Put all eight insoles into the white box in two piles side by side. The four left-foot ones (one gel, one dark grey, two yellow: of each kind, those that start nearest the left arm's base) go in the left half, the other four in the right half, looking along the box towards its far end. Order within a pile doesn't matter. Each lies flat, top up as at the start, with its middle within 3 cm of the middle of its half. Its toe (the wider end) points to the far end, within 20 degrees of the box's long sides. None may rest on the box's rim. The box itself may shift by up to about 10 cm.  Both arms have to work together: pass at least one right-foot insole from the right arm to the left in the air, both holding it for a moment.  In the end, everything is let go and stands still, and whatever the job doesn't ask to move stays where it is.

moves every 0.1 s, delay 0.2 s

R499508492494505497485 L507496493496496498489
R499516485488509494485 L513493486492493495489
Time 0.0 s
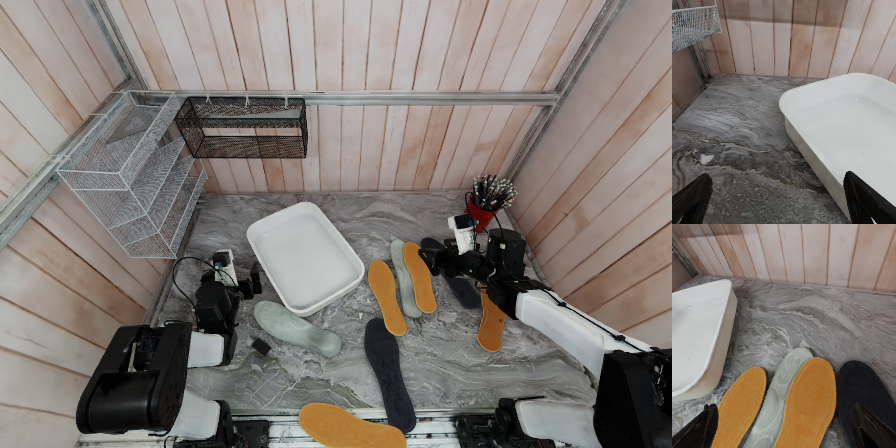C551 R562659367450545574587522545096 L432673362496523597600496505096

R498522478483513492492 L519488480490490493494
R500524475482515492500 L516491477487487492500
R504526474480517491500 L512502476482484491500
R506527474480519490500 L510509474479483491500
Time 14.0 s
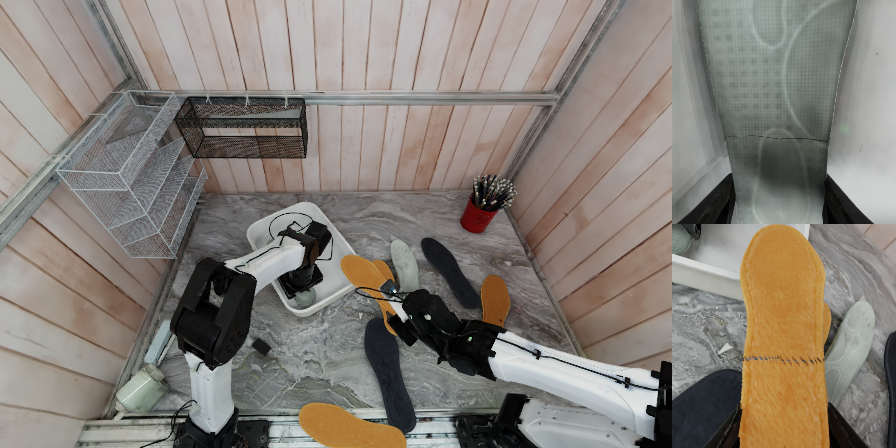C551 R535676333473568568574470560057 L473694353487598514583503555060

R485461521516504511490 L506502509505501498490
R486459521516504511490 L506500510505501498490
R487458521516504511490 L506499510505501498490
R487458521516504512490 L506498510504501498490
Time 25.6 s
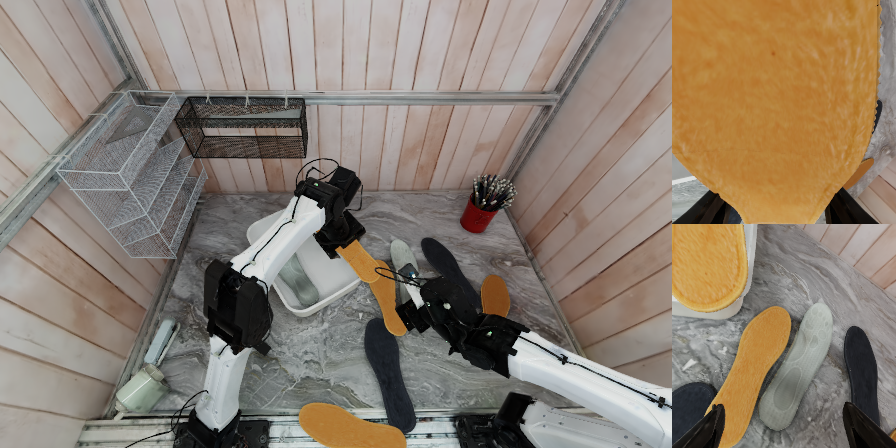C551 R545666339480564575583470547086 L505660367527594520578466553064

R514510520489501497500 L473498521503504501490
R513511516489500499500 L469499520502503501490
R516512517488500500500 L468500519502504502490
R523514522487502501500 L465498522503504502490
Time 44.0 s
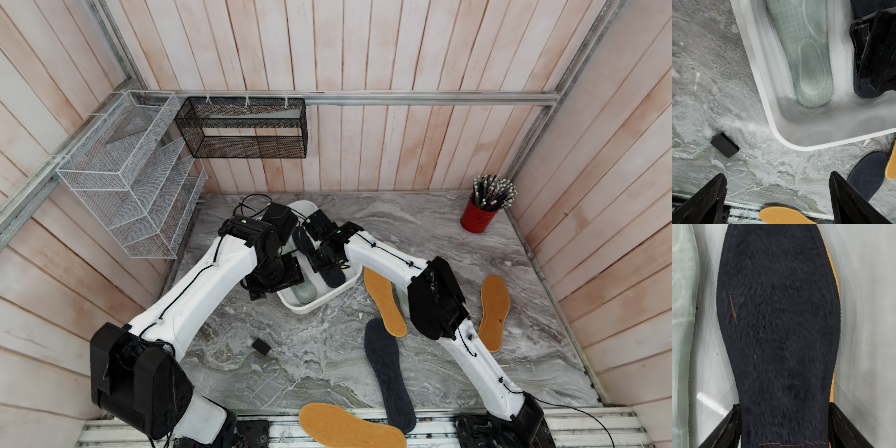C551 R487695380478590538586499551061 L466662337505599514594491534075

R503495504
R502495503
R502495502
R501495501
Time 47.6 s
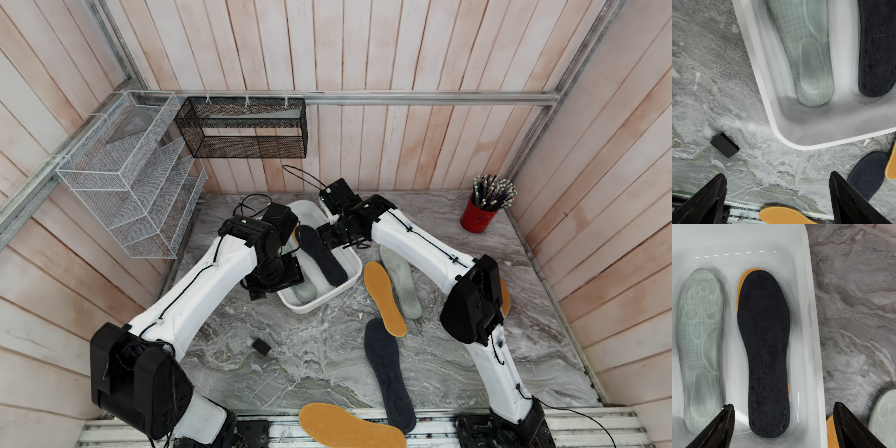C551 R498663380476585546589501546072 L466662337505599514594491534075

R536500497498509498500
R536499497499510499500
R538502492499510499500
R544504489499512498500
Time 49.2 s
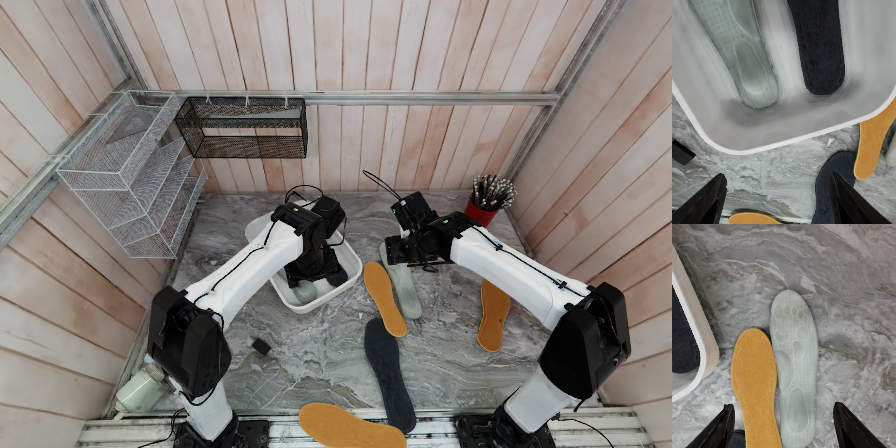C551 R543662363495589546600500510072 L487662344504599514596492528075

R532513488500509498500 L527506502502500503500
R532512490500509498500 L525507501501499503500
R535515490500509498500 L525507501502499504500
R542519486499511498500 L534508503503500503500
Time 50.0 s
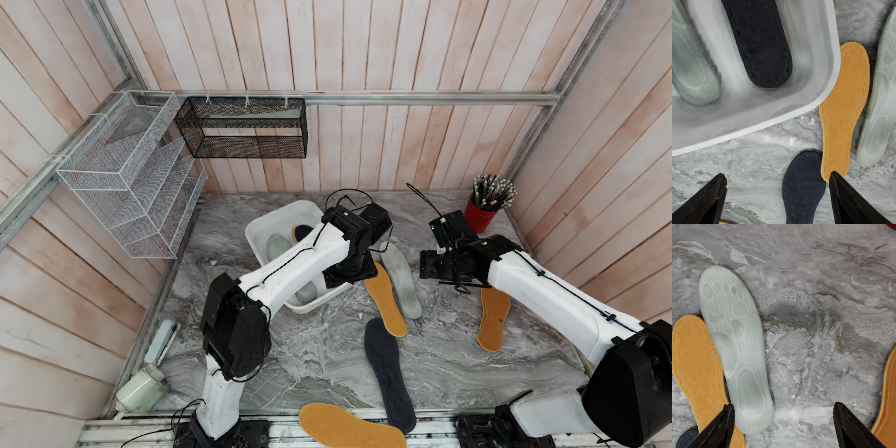C551 R565668354504589545600500491072 L508666345502599517597494524075

R533516490499507498500 L525513498502500504500
R531516489500506498500 L523515498502500504500
R532517489500505498500 L523516500502499504500
R539519486499506498500 L528519501503499504500
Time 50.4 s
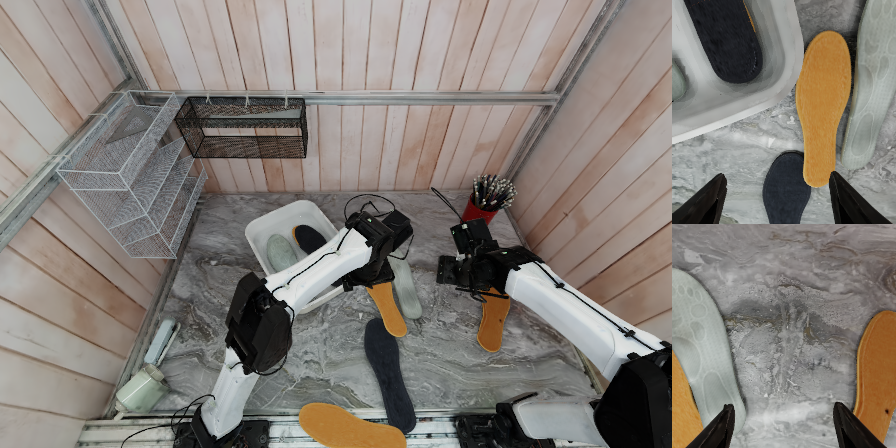C551 R577670351509589544598500480072 L518670344501598518597495522075

R531516489499505499500 L522518500502500503500
R527516487499504499500 L520521498501500504500
R528519484499504499500 L520522500502500504500
R533521480498506499500 L525524503503500503500
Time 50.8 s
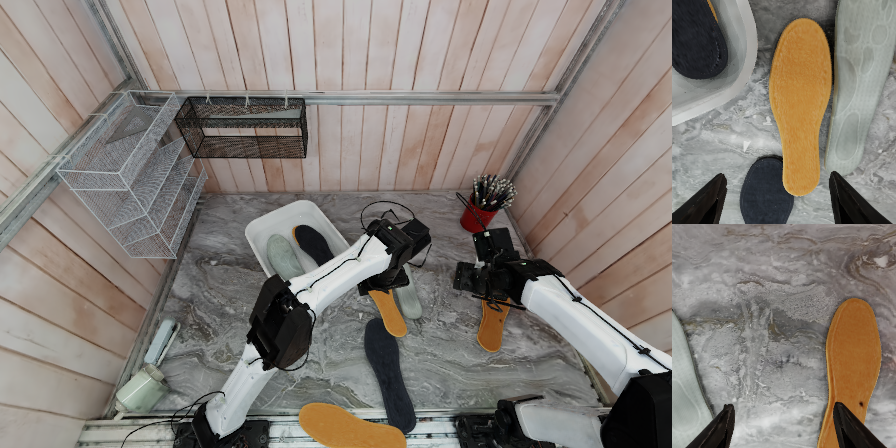C551 R588673347514589544596500471072 L527675344500598519598496521075

R527518484498504499500 L519523499502500504500
R520516486499503499500 L509515498501500504500
R516516487499501500500 L501506499501499503500
R515517486498502500500 L497501501502499502500
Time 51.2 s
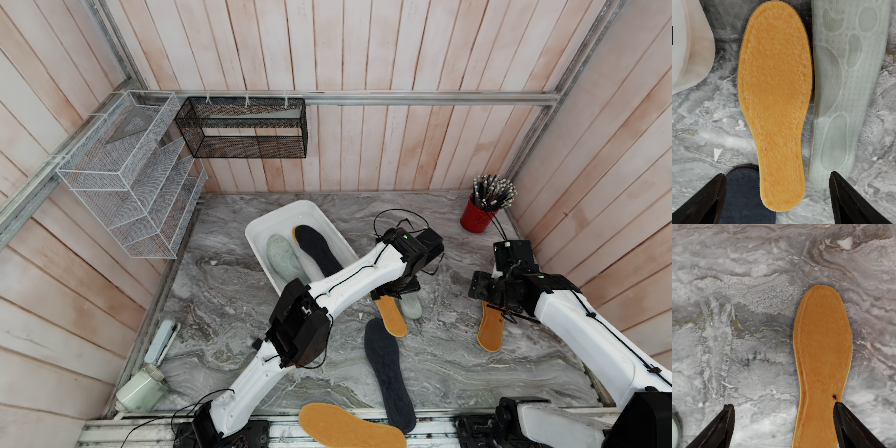C551 R598676342518589542593499462072 L534682344499598520598497520075

R513515488498501499500 L496501501502499502500
R509514490498500499500 L496502501502499502500
R508514491498500499500 L497501501502499502500
R507513492 L498500501
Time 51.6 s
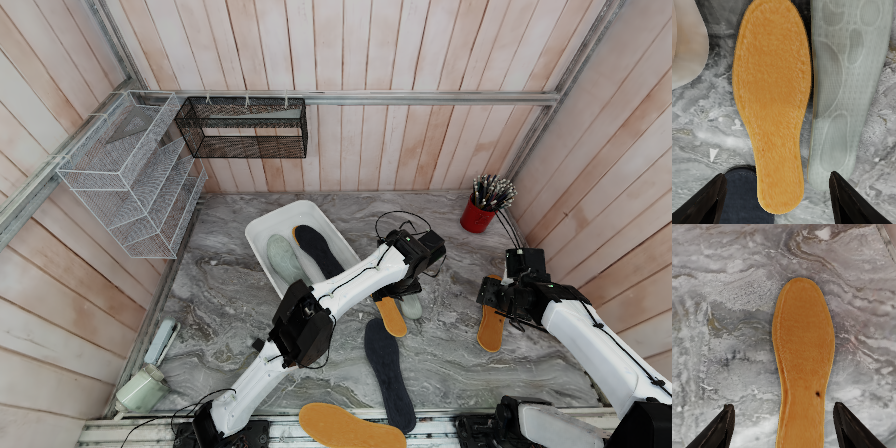C551 R603679338520589542591499458072 L534682344498598520598498520075

R507513492498500500500 L500498501
R506513492
R506512492498500500500 L501497500
R504512493 L501497499
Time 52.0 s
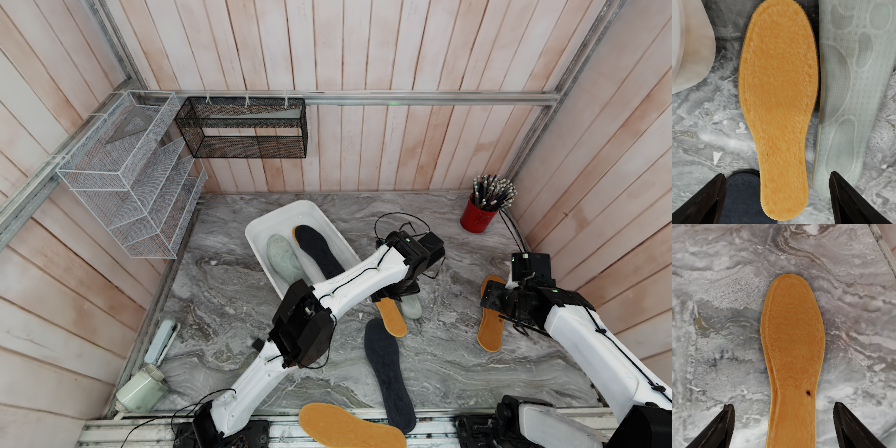C551 R606680336521589541590499456072 L533683345497598521598499521075

R502511495 L501498499
R500510496 L501497499
R500510496 L501497500
R500510496 L500496500
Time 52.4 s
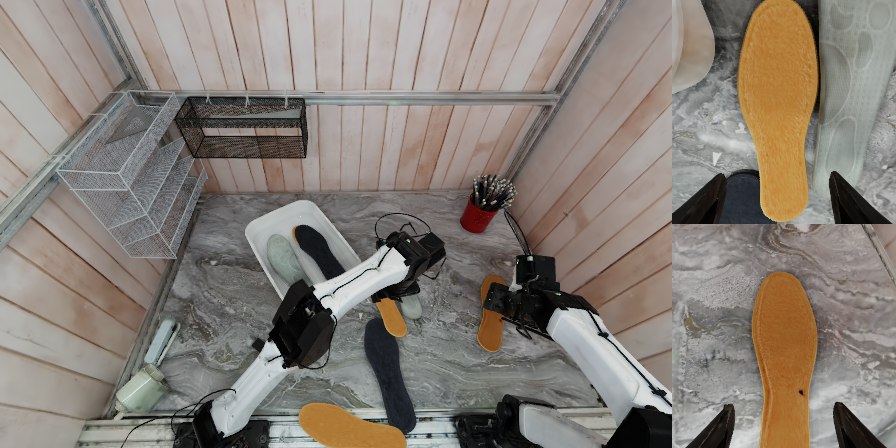C551 R607680335521588541589499455072 L533683344496598522598499521075

R500510496 L500497500
R499508497 L500497500
R499505499 L500497500
R500503500 L500497500
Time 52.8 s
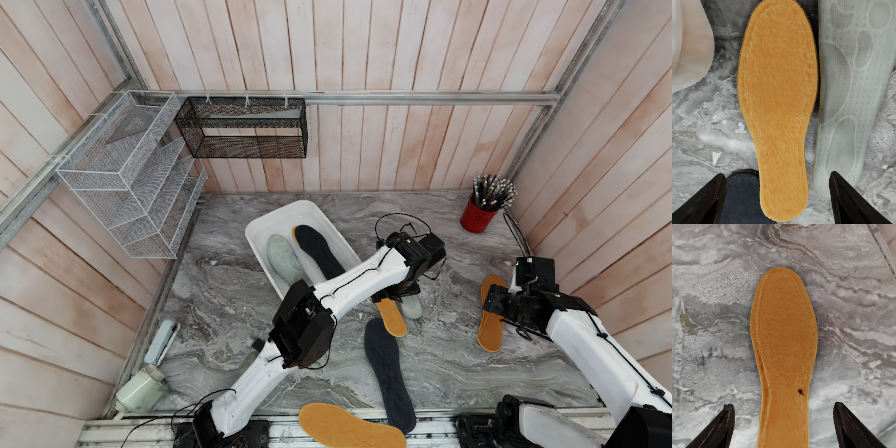C551 R607682334521589540590499456072 L533683344497598522598499521075

R500503500
R500503499
R500502499
hold
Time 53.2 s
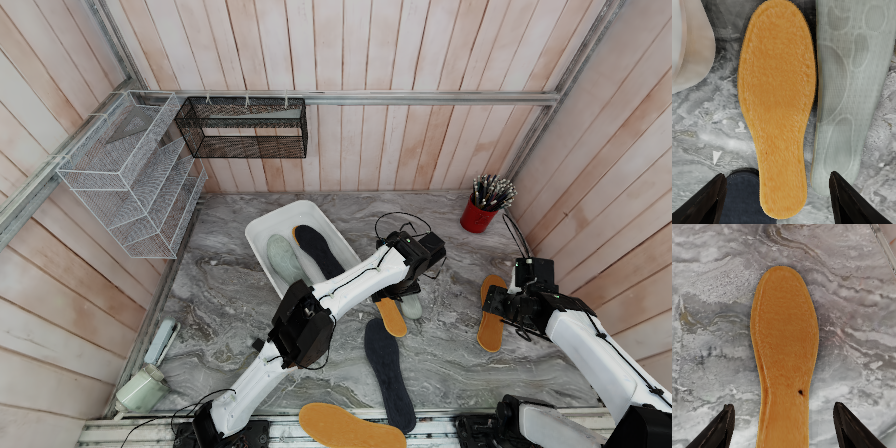C551 R607682335521589541590498457072 L534682345497598522598498521075

hold
hold
R500501499500501500513 L498515499499497501500
R500500499500501500513 L497530498498495502500
R500500499500501500508 L497528498498495501500
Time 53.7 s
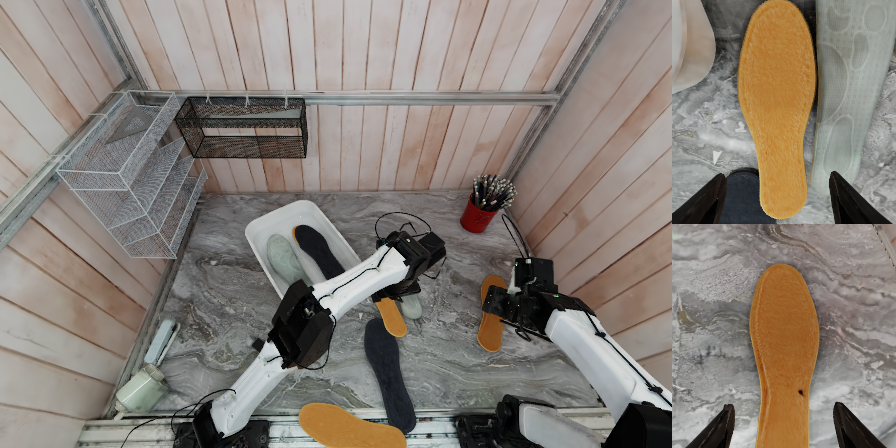C551 R607682335521589540590498457078 L533683344497598522598498521075

R499513497500502500500 L501524501500497500500
R498524494 L504519503
R498526494500503500500 L504515503
R500521499502503500500 L503515502
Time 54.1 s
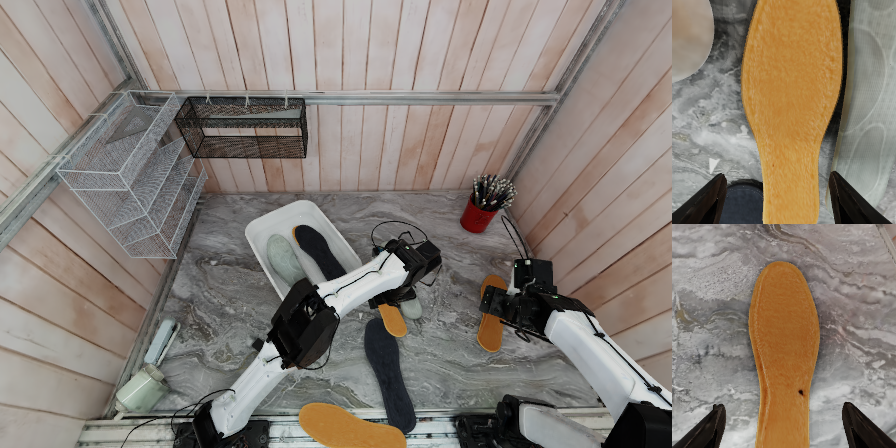C551 R606686333521590539590498456085 L532691343494598520597501524075

R501514507504503499500 L503514502
R502512508505502499500 L502513502
R502508507504502499500 L502509502
R502506506504501499500 L503508502
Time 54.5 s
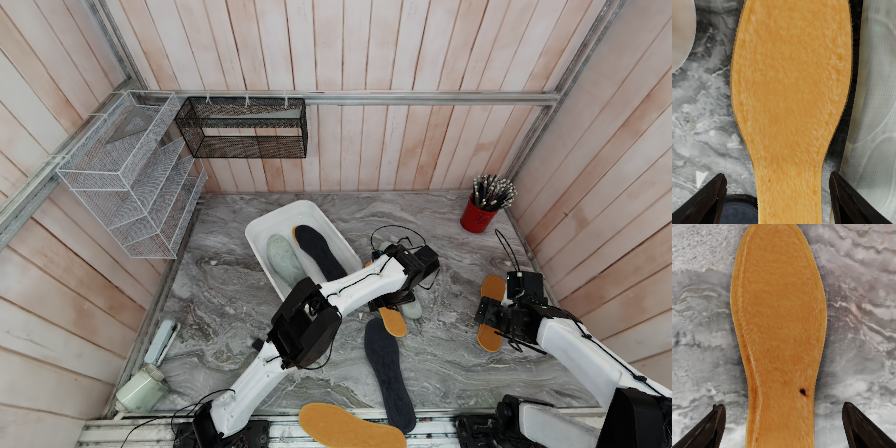C551 R606694331520591537589498455085 L532695343494598520597501525075

R501504507503501499500 L502508502
R501506505 L501509501
R501507504 L500510500
R501508503 L500510500
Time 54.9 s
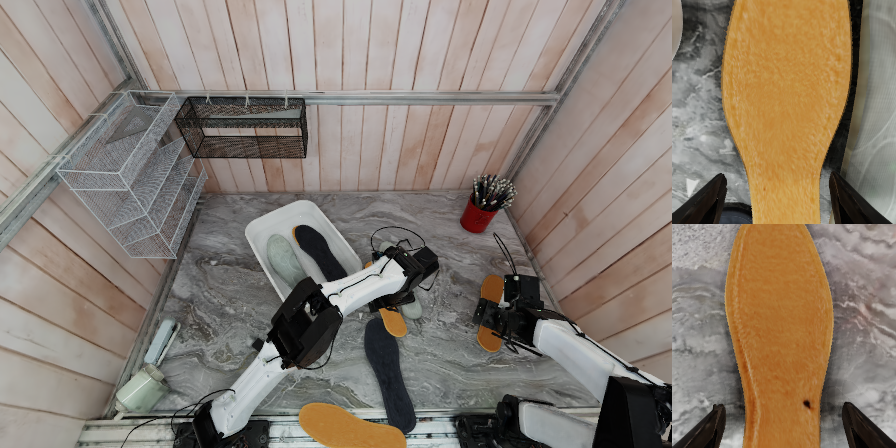C551 R606697332521590538589499455085 L532696344495598521597500525075

R501508503 L500511500
R500504504 L500509500
R500503502 L501507501
R500504499 L501506501
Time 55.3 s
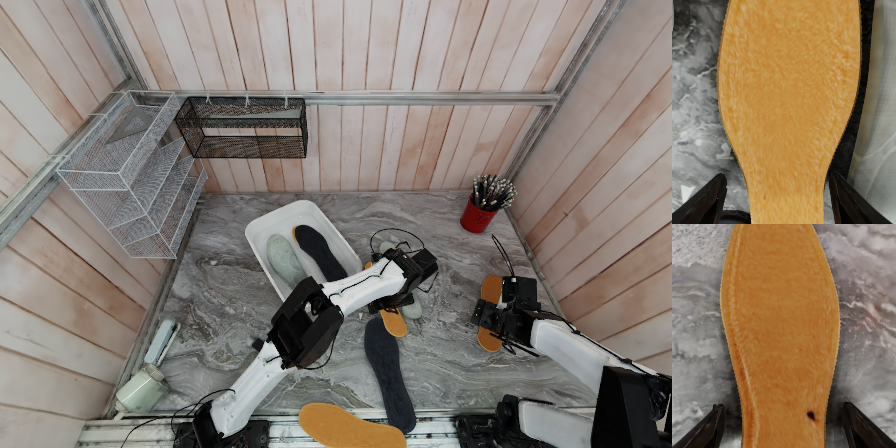C551 R606698333521589540589499454085 L532698344495598521597500525075

R500504498 L500506500
R499504497 L500506500
R499503497 L500506500
R499504496 L500506500
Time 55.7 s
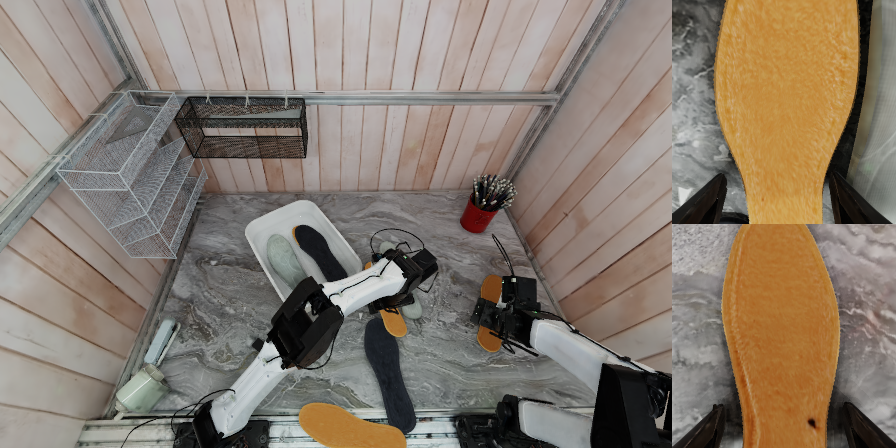C551 R607698333522589541589499454085 L533698344496598521597499525075

R499503496 L500506500
R499503496 L500505500
R499503496 L500505500
R499503496 L500505500
R499503496 L500505500
R499503496 L500505500
R499503496 L500504500
R499503496 L500502500
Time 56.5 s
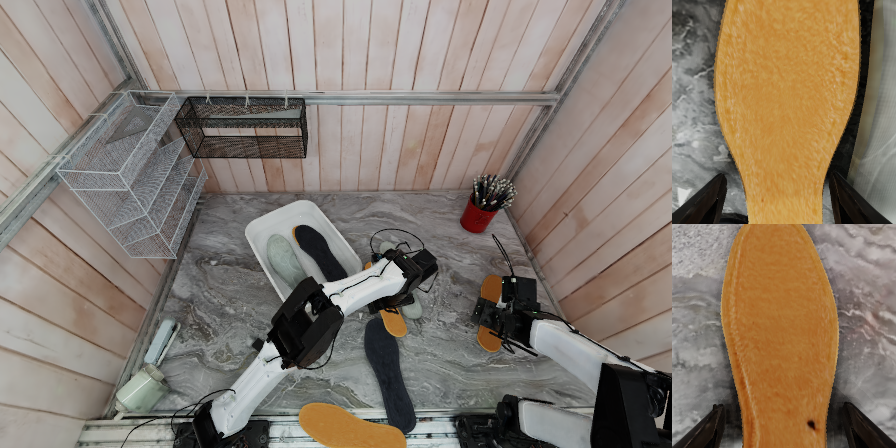C551 R607698334522588541589499454085 L532698344495598521597499525075

R499503496 L500502500
R499503496
R499503496 L499502500
R499503496
R499503496 L499502499
R499503496 L499502499
R499503496 L499502499
R499503496 L499502499
R499503496 L499502499
R499503496499500500460 L499502499499500500460
R499503496499500500460 L500502499499500500460
R498500496498500500460 L498502498499500501460
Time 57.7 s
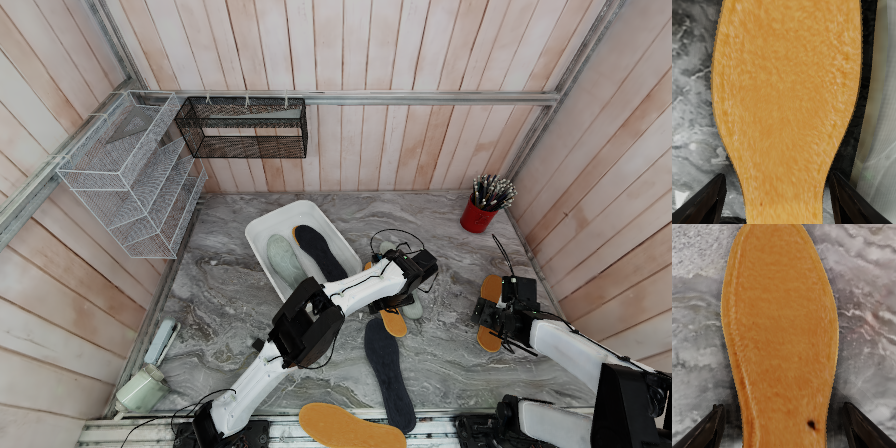C551 R607698334523588541588499453068 L533698344496598521597499525057

R498500496498499500460 L498502498499500501460
R498501496498499500460 L498501499499500501460
R498500497498499500460 L498502499
R498500497 L503492495
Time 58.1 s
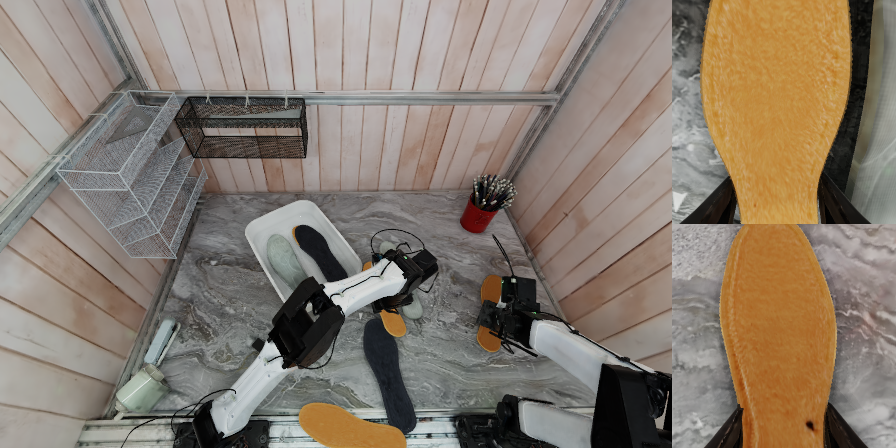C551 R607698334523588541588499453056 L533698344496598521597499525057

R498500497 L508482492
R498500497 L510467490501499498490
R498500497 L511454489503500494490
R498500497 L509443491505499492490
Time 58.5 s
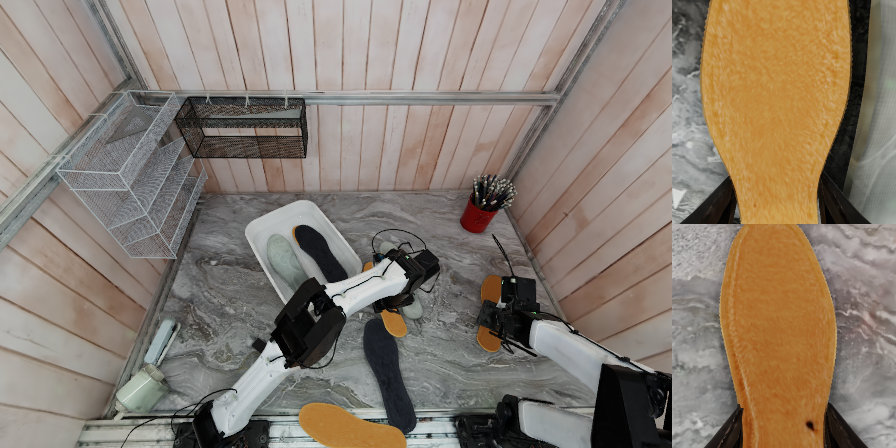C551 R607698334523588541588499452056 L535698343494598521597500525057

R498500497 L509430496508499488490
R499500497 L511419499510498485490
R499500497 L510429501509498486490
R500500498 L508431500509499487490
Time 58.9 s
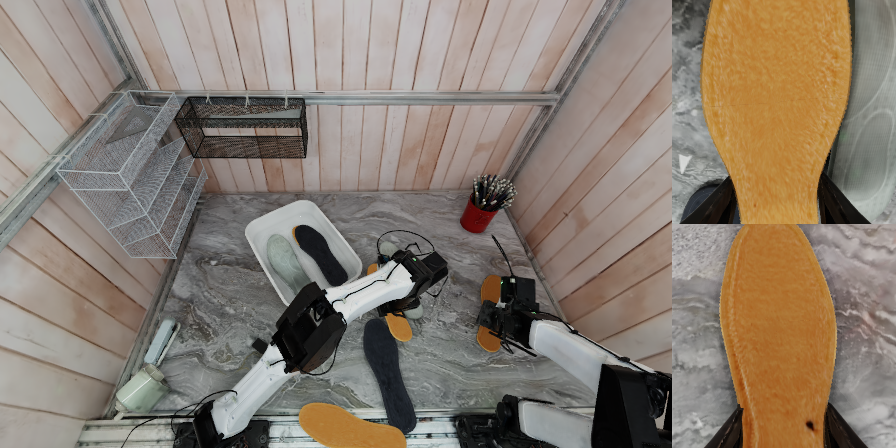C551 R607698333524588541588499453056 L536690340498597522597497524057

R500500498 L506446501507499490490
R500489499 L499435507509498489490
R500478499 L493420514511496487490
R500479500 L492425514510496487490
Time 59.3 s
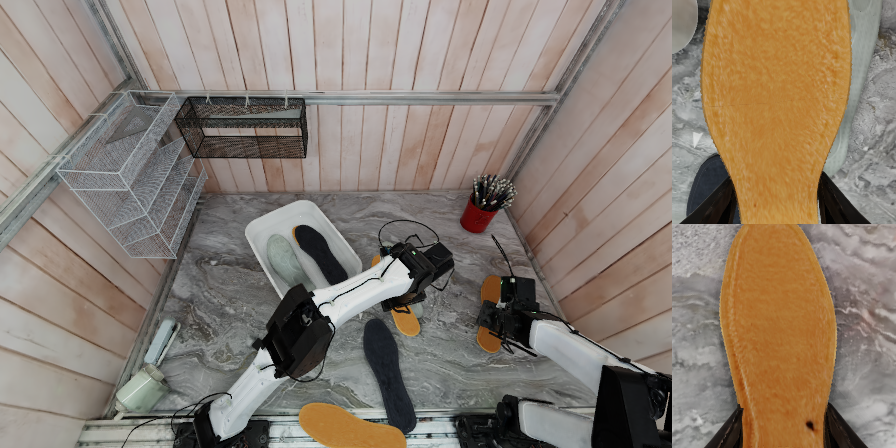C551 R607698333523589540588498453056 L538681339503597526597491524057

R500470507504499500490 L483435520509495490490
R500461517508499499490 L470453528506494494490
R500452523510499499490 L460466534505493498490
R502456527512500498490 L467469528504494498490
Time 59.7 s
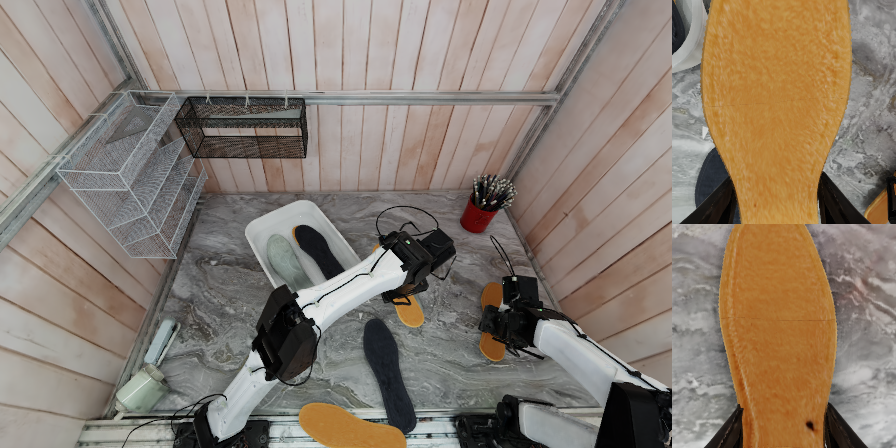C551 R605695326520593530589495454056 L536669343508595530595483527057

R493460529512497498490 L467469523504496498490
R484463530511494499490 L466467521504497498490
R477459535512493499490 L462467524504496498490
R485462535514497499490 L468467520505497497490
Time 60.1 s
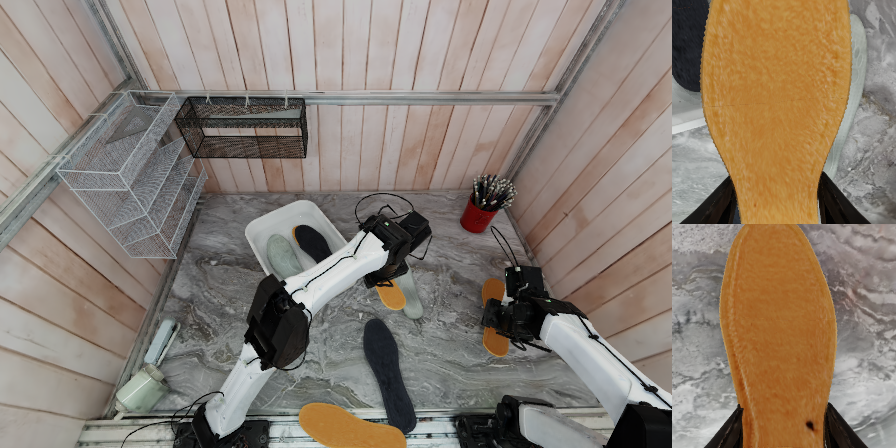C551 R601687327518594530592495461056 L525670351503596529593487533057

R483465536514497499490 L465468520505496497490
R479468535512496499490 L463469518504497498490
R472465539513494499490 L460468521504496498490
R480467539514496500490 L468468518505497497490
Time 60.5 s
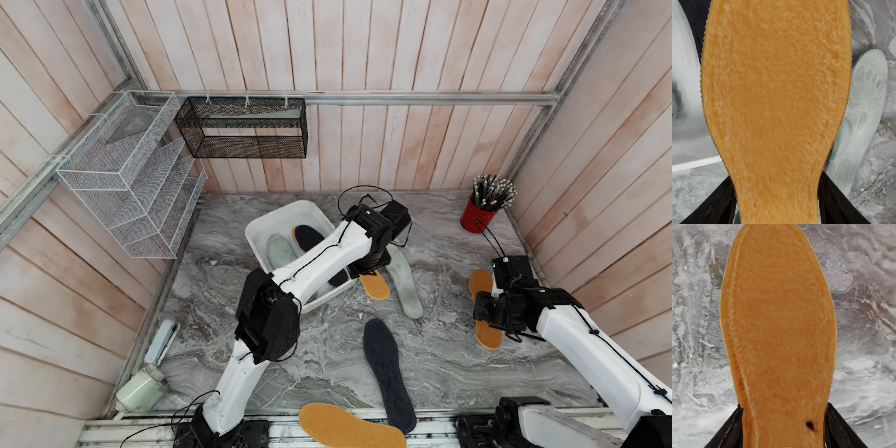C551 R593681331515594532595495470056 L515670357499596527592490538057

R480468539514497501490 L464469516504496497490
R477469539513496501490 L462470513503497498490
R468466543514493501490 L458469515503496498490
R475468540514496502490 L465470512504497497490
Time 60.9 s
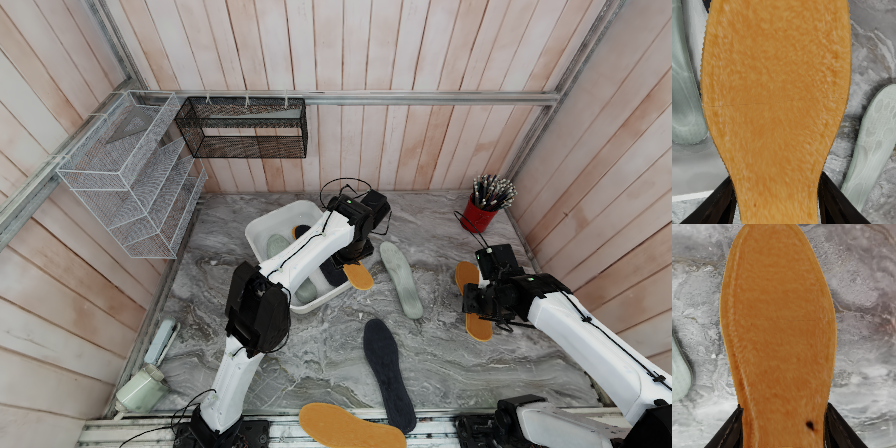C551 R585676335512594533598495480056 L504669363495596526590493543057

R474470540514496502490 L464470510504497498490
R471471540514495502490 L463471508503497498490
R463470542514492503490 L458470510503496498490
R471472539514495503490 L465471508503497497490
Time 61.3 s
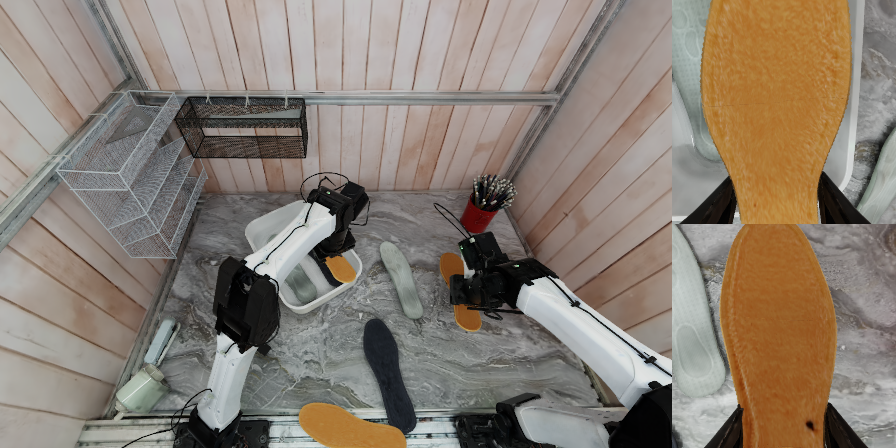C551 R576672339508594534599495490056 L493669367492597524588496548057

R470473539514495504490 L462472506503496498490
R466475540513493504490 L461473503503497498490
R458475542513491504490 L456473503503496498490
R465476539513493505490 L465472503504497498490
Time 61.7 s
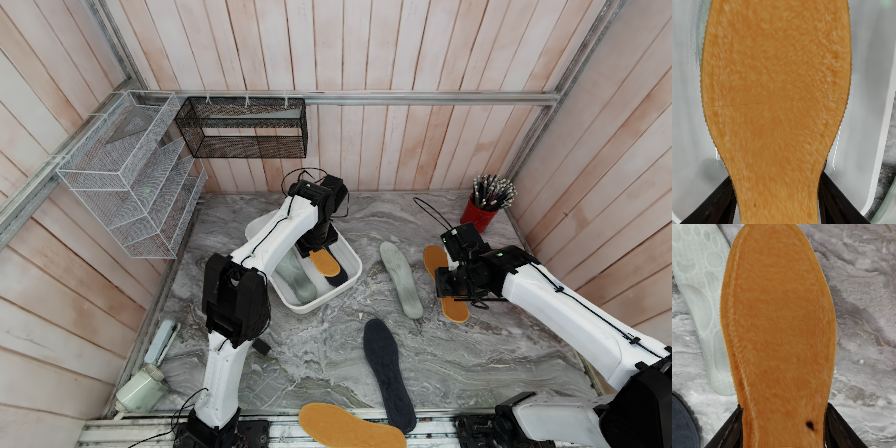C551 R567669344505594534600495499056 L481669370489597520585498553057

R463477538513492506490 L471484502504498497490
R460478539513491506490 L478498498503500498490
R451478542513488506490 L480509498502500498490
R447479543513487507490 L487514503505500497490
